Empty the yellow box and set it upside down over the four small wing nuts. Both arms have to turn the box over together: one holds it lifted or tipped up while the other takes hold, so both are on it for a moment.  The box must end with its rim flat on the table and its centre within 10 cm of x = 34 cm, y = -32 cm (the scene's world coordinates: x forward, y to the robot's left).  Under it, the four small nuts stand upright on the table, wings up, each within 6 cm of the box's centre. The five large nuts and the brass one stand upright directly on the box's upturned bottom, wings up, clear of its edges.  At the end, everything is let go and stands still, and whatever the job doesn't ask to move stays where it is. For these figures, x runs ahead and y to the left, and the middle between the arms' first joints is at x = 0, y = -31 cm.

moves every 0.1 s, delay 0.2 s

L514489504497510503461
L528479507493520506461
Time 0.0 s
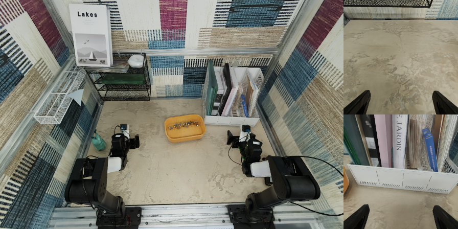C551 R589696375501522598600498499089 L435707376500549587600501500090

L541471512491528508479
L550466514492533509500
L557482509489535509500
L559498504485536510500
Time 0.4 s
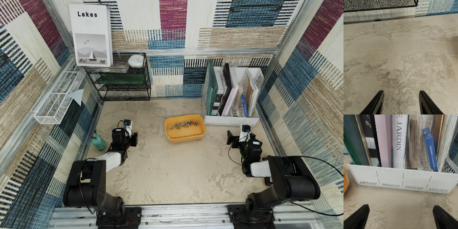C551 R589696375501522598600498499089 L441701380510554584599506484052

L560508503484536510500
L560512503484536511500
L559510502485536510500
L558507502486536510500
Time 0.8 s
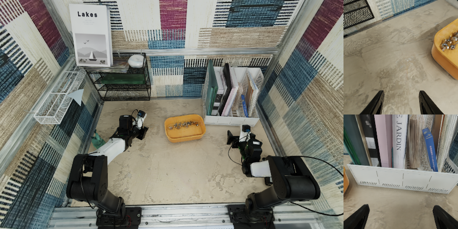C551 R589696375501522598600498499089 L458697385531564570587511452052

L557505502486536510500
L557506500486536510500
L557507498485536509500
L555508495484536509500
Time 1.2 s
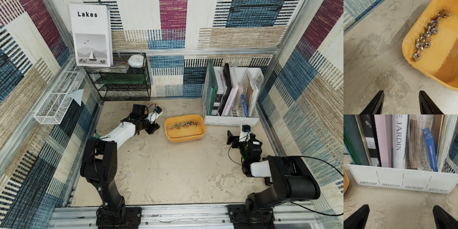C551 R589696375501522598600498499089 L478699391545576547561512422052

L553509493483536510500
L552509490482536510500
L533509483485526507500
L514509474486517505500
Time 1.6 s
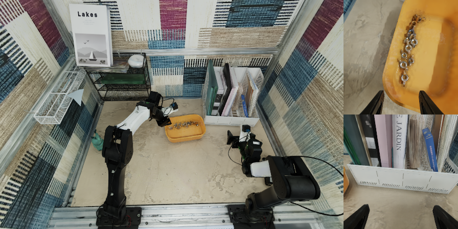C551 R589696375501522598600498499089 L495699397549583526534509406052

L498508469487509503500
L497501482492505501500
L500500490495503499500
L501499493496502498500
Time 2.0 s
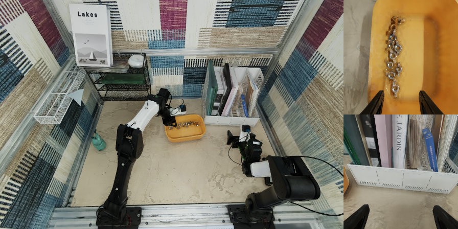C551 R589696375501522598600498499089 L501701393546588510517502402052

L501499496497501498500
L501501498
hold
hold
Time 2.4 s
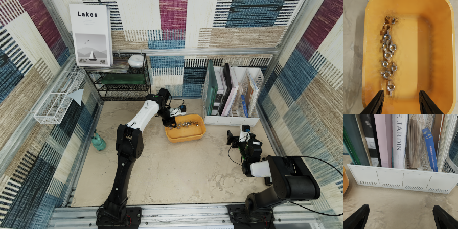C551 R589696375501522598600498499089 L501701391547588506515499401052

hold
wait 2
L496501501499500512500
L493502502497500525500
L490515500496500527500
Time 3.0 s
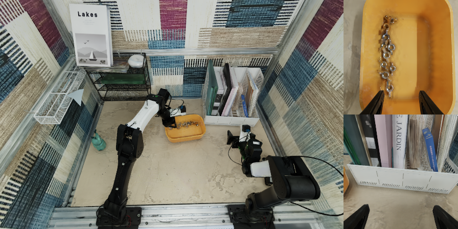C551 R589696375501522598600498499089 L501701391547588505515497401052

L487534485492500526500
L480546472487500522500
L479541482491499515500
L477527489496499509500
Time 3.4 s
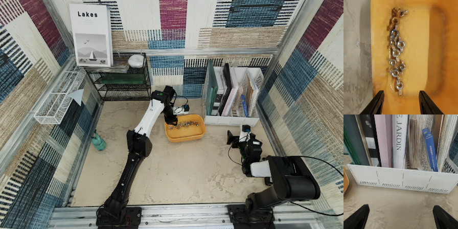C551 R589696375501522598600498499089 L501704394532595507515502401052

L478509494502500505500
L472480509512499500500
L459476509512499500500
L448479502510499501500
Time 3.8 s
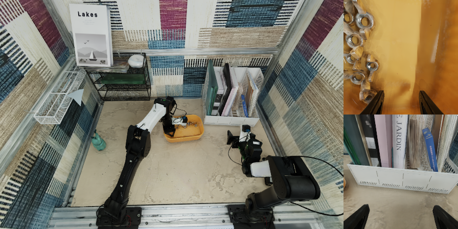C551 R589696375501522598600498499089 L495718386523597493513490401052

L444484499508499502500
L444489495506500502500
L445493492505500503500
L445495489503501503500
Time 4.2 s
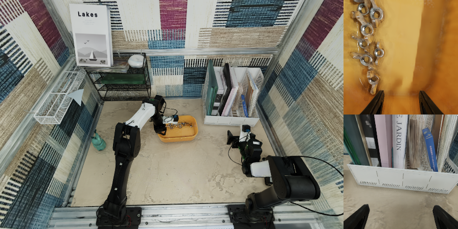C551 R589696375501522598600498499089 L480713385525597499515495401052

L444496486502501504500
L443496485502501504500
L442497482501501504500
L442497481501501504500
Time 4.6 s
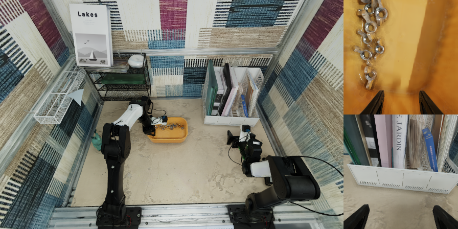C551 R589696375501522598600498499089 L467713383526597501516497401052

L443497481501501504500
L444498480500502505500
L445498479500502505500
L447498479499502505500
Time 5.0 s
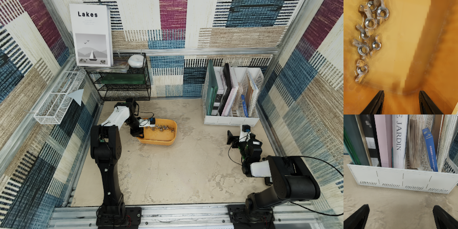C551 R589696375501522598600498499089 L450712380527596502516498401052

L449498477499502505500
L459497479498502505500
L469496479497503505500
L488485483497503504500
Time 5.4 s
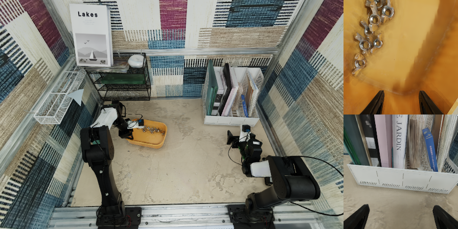C551 R589696375501522598600498499089 L435712378527596505517500401052

L502474487497502504500
L516463491497501504500
L527453497498501504500
L524462496499501503500
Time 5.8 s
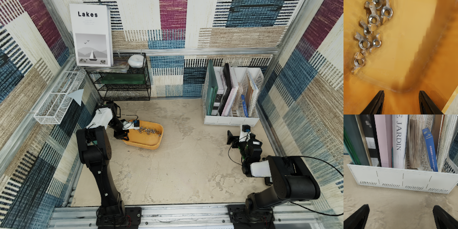C551 R589696375501522598600498499089 L431709376526597503516499401051

L515474491498499503500
L503488486496498503500
L497490487497497503500
L497490490498498503500
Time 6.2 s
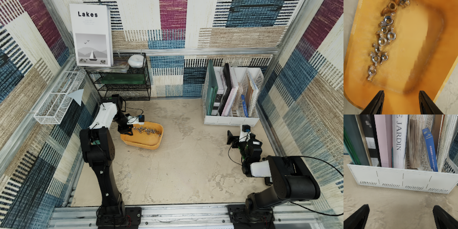C551 R589696375501522598600498499089 L438702378526597503512500401051

L497490492499498503500
L498490493500498503500
L498491496
L500496497
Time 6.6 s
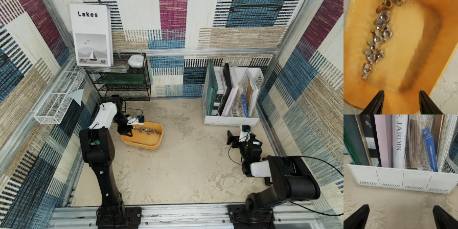C551 R589696375501522598600498499089 L438701376524597501514498401051

L501502498
L501505498
L501505499
L501505499
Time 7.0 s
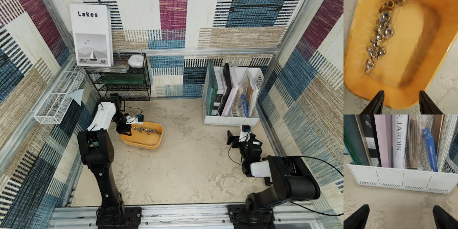C551 R589696375501522598600498499089 L437698375522597503515499401051

L501504500
L501503501
L500502502
L500502502
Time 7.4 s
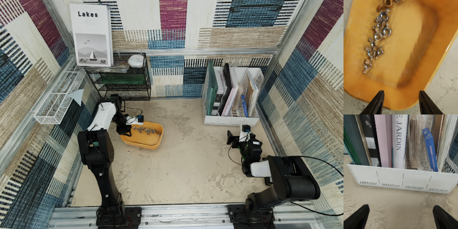C551 R589696375501522598600498499089 L437699375523597502515498401051

L500502502
L501502502
L500502502
L500502501
L500502502
L500502502
L500501501
L500501501
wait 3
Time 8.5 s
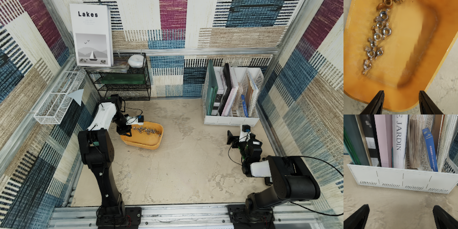C551 R589696375501522598600498499089 L437699375523597502515498401051

hold
L519500503499489498473
L538501506497477497473
L553503508496467496485
L560503508495461495500
L557501510495456494500
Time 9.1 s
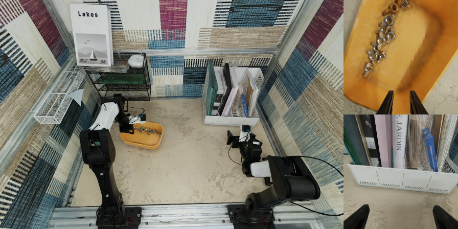C551 R589696375501522598600498499089 L443700377523597503525497403025

L553499512496453494500
L552499513497452494500
L553501513496452495500
L539510511497461497500
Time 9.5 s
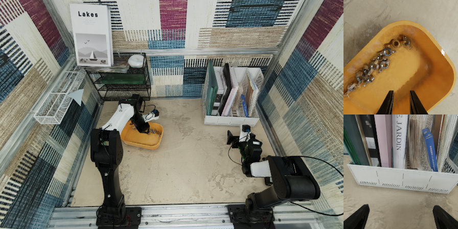C551 R589696375501522598600498499089 L465701379525597506562489422025

L525520511498469498500
L508518511499479499500
L498513509500486501500
L497506508501492501500
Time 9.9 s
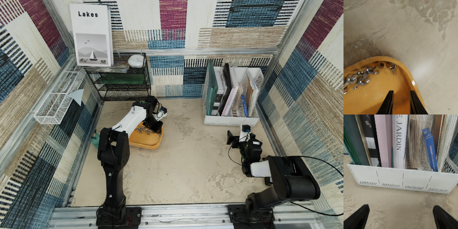C551 R589696375501522598600498499089 L477704380525596510580485441025

L496502506502495501500
L496502504502497502500
L496502504502498502500
L496502503
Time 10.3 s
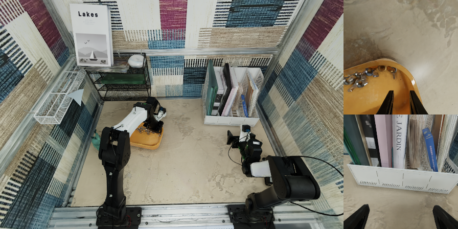C551 R589696375501522598600498499089 L478706381525596511584484448025

L498500502
hold
hold
hold
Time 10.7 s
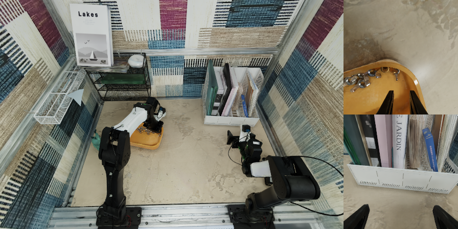C551 R589696375501522598600498499089 L477707382523596513585486449025

hold
L498506498500500500495
L496512498500500500495
L496517498
L497516502
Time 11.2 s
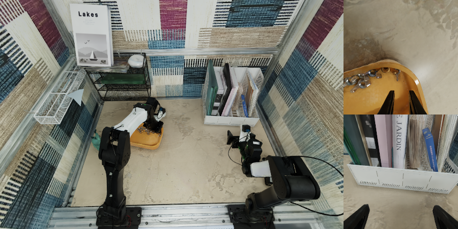C551 R589696375501522598600498499089 L476709381523597511585486449021

L499516505
L500518505
L500520505
L500523504
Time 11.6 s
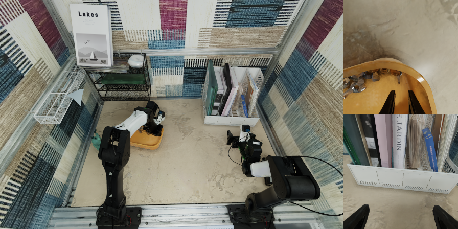C551 R589696375501522598600498499089 L476714380523597512585486450021

L500517504
L500511504
L500504504
L500502503
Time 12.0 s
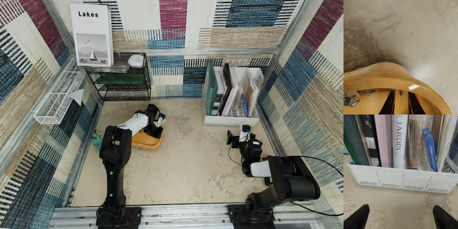C551 R589696375501522598600498499089 L476719380523597512585486450021

L499503502
L499503501
L499503500
L499502500
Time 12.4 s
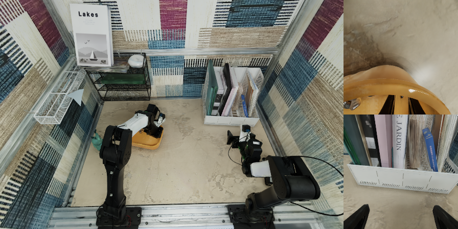C551 R589696375501522598600498499089 L476720381523596513585486450021

hold
L500500500500501500495
L500500500500501500495
L501500500500500499492
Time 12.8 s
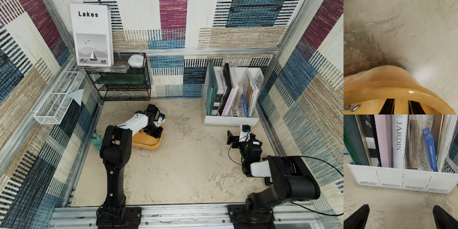C551 R589696375501522598600498499089 L475720381523597513585486450020

L501500500500500499493
L501500500500500499494
L501500500500500499495
L501500499500500499495
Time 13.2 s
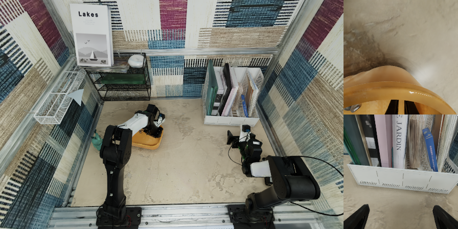C551 R589696375501522598600498499089 L475720381523596513585487449008

hold
hold
hold
hold
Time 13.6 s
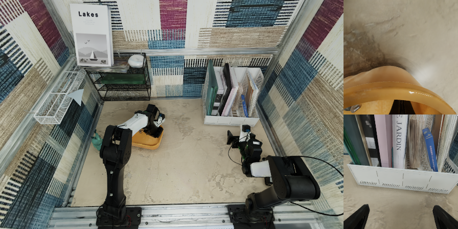C551 R589696375501522598600498499089 L475720381523596513585486450003

L500500499500500500506
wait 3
L496499495
L492499491
L489498487
L485497483
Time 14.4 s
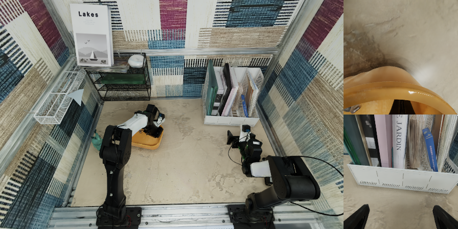C551 R589696375501522598600498499089 L475720381525596514585485449003

L485486482497500503500
L486474483497500503500
L490453487499503504500
L494432493502507504500
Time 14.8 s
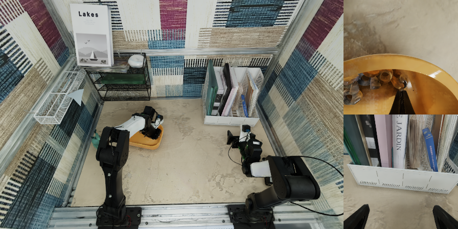C551 R589696375501522598600498499089 L473720378526596513585484449003

L514426495506511505500
L532431493508514505500
L550455482506515507500
L561474475503516507500
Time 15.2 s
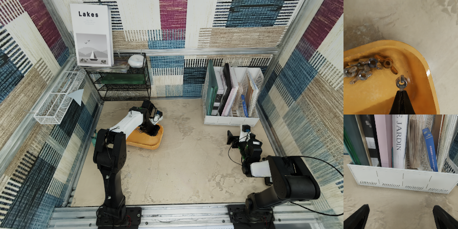C551 R589696375501522598600498499089 L473707377524596513582487444003

L562484476503513507500
L560488482504510507500
L555502488504508506500
L551514489503507506500
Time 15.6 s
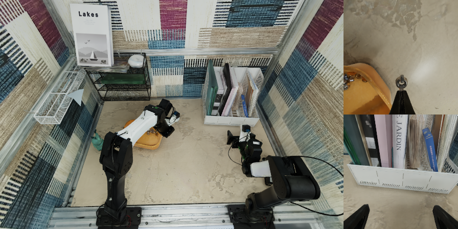C551 R589696375501522598600498499089 L497699369522597513568494427003

L532530494502503505500
L518538502504500503500
L507538507505497501500
L502538509504496501500
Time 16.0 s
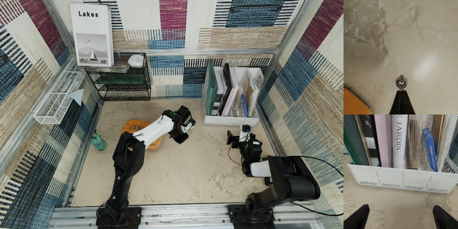C551 R589696375501522598600498499089 L510706363519598510561496421003

L504528511505497500500
L505520511505497499500
L504508510505498499500
L504501509504498499500
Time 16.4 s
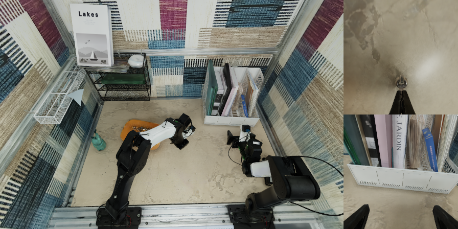C551 R589696375501522598600498499089 L510720363517598510561497421004

L503498508503498500500
L501498505502498500500
L500499504
L500498505502498501500
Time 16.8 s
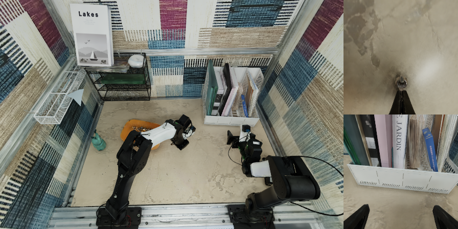C551 R589696375501522598600498499089 L511721364519597512561498421004

L499498504
L500499503
L501498502
L501498502
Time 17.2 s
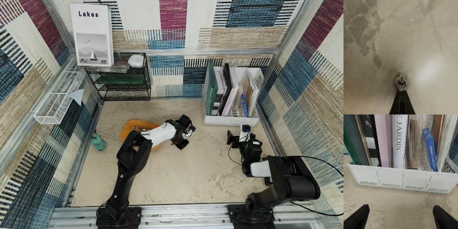C551 R589696375501522598600498499089 L511721365518597513562499422004

L502498502
L502498501
L502498501
hold
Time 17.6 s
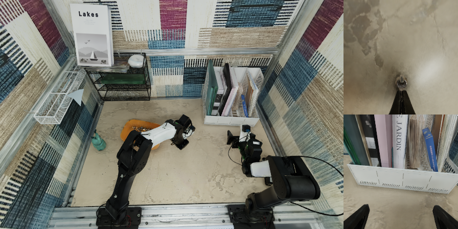C551 R589696375501522598600498499089 L510721365518597514563500422004

hold
hold
hold
hold
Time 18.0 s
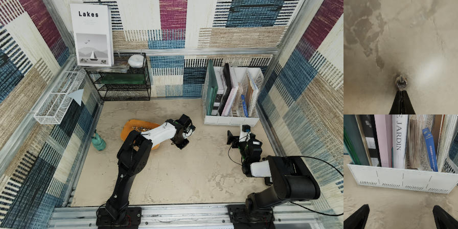C551 R589696375501522598600498499089 L511721366518597514563500422004

L500499499500500500515
L500499499500500500515
L500490499500500500511
L499480500
L499460500501494499500
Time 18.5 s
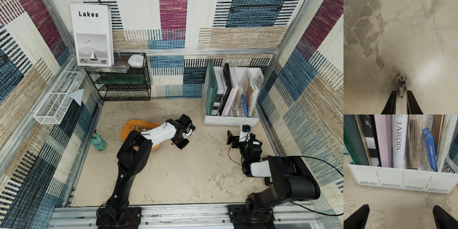C551 R589696375501522598600498499089 L511721366518597514563500422017

L497442499502488499500
L480440504503482498500
L463439508505477497500
L445456513505476497500
